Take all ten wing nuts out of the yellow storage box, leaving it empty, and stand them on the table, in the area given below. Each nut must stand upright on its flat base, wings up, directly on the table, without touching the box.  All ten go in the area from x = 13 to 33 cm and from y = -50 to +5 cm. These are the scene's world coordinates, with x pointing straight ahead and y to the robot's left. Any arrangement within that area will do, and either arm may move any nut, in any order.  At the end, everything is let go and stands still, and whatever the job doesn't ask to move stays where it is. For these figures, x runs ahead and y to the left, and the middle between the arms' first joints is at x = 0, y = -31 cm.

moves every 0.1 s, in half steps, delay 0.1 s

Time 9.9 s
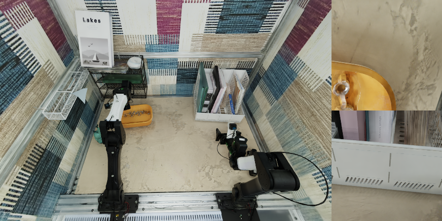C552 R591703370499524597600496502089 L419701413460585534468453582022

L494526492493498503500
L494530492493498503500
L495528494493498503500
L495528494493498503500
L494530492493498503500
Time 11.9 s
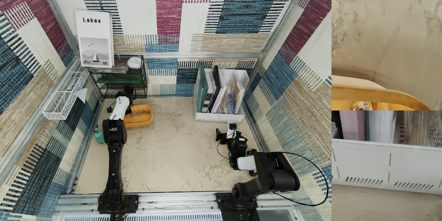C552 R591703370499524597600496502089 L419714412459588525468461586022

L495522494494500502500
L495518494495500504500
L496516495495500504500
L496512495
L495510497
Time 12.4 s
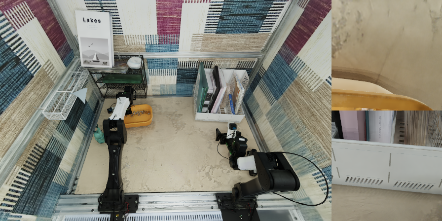C552 R591703370499524597600496502089 L419716412459588524468461587022

L495510497
L495510497
L497508497
L497506497
L497504497
hold
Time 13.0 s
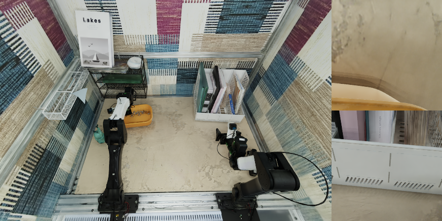C552 R591703370499524597600496502089 L418717411458588523468462587022

hold
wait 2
L502504499
L502510499497498500500
L502510499
L500510500497498500500
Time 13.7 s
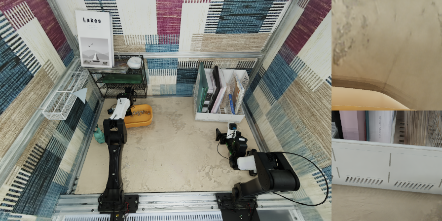C552 R591703370499524597600496502089 L418719411458588522469463588022

L500508497
L502504499499498498500
L500506500
L500510497497498500500
L502510499
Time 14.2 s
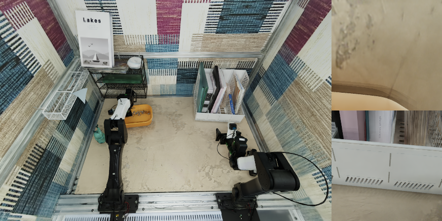C552 R591703370499524597600496502089 L418721410457588520469465588022

L502508499
hold
L501492502
L501492502
L501492502
L501492502
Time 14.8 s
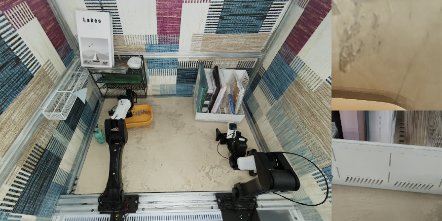C552 R591703370499524597600496502089 L418723410457589519469466589022

L501494502
hold
hold
hold
hold
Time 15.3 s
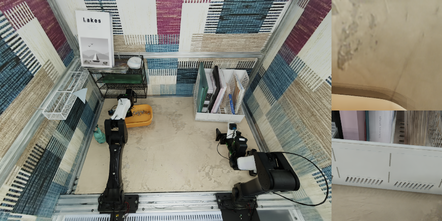C552 R591703370499524597600496502089 L418722410457588519468465588022

hold
hold
L500500500500500500478
L500498500500500500478
L500500500500502500493
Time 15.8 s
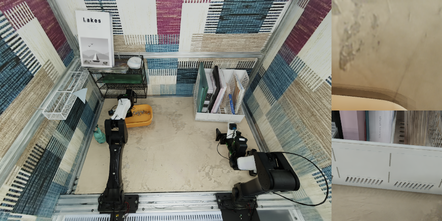C552 R591703370499524597600496502089 L418723410457588519468466588006

L500500500500500500495
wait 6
L500484503504500499496
L499470506507502499496
L508442507512502498496
L515412506516504500496
L527370504521514504496
L532332502525522505496
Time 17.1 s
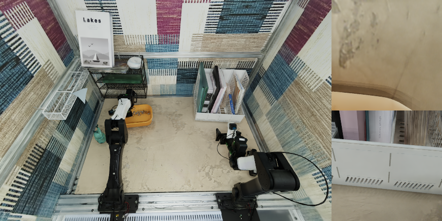C552 R591703370499524597600496502089 L419721410457588520469465588005

L523352502522518505496
L540366501519528505496
L561392492513536507496
L579420483506542508496
L593426484505546506496
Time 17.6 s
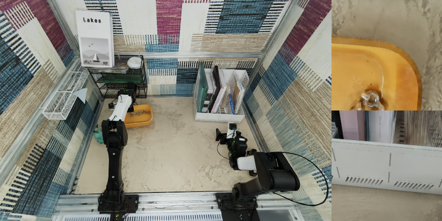C552 R591703370499524597600496502089 L428702409459586532484459590005

L578432491508540504496
L570444487507538502496
L572456480504538502496
L562458481504534502496
L570458479506538501496
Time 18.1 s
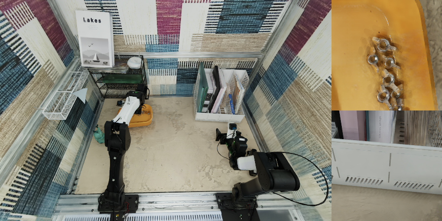C552 R591703370499524597600496502089 L444698404465585538508462592005

L578460475506540501496
L565460478504536499496
L569462477506538498496
L570466472504540499496
L558468473504534499496
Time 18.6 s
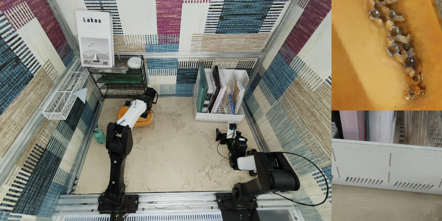C552 R591703370499524597600496502089 L458699398471586541530467590005

L566466470506536498496
L569466467506540498496
L556468467506534498496
L562468465506538498496
L564472461506540498496
